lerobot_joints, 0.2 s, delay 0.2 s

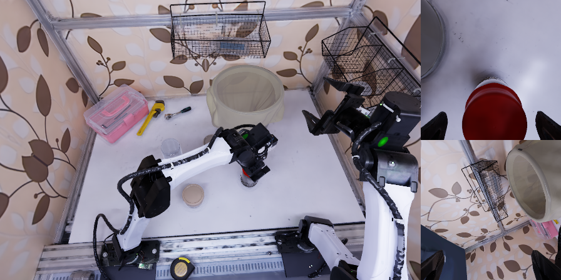R joints -14 51 76 -37 -35 108, 273 -277 441, 92 35 -17, -29 33 -90, 92. L joints -62 122 111 -55 0 0, 247 -145 135, 20 -35 -91, -88 -48 0, 92. Camera -129 20 871, 56 -2 -83, -6 -100 -2
{"right_j1.pos": -14.3, "right_j2.pos": 50.9, "right_j3.pos": 76.3, "right_j4.pos": -37.4, "right_j5.pos": -34.6, "right_j6.pos": 107.9, "right_grip.pos": 99, "left_j1.pos": -61.7, "left_j2.pos": 122.2, "left_j3.pos": 110.9, "left_j4.pos": -55.2, "left_j5.pos": 0.1, "left_j6.pos": -0.1, "left_grip.pos": 99}

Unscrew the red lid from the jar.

{"right_j1.pos": -14.3, "right_j2.pos": 50.9, "right_j3.pos": 76.3, "right_j4.pos": -37.4, "right_j5.pos": -34.6, "right_j6.pos": 107.9, "right_grip.pos": 100, "left_j1.pos": -61.8, "left_j2.pos": 122.6, "left_j3.pos": 109.8, "left_j4.pos": -54.2, "left_j5.pos": 0.0, "left_j6.pos": -0.1, "left_grip.pos": 100}
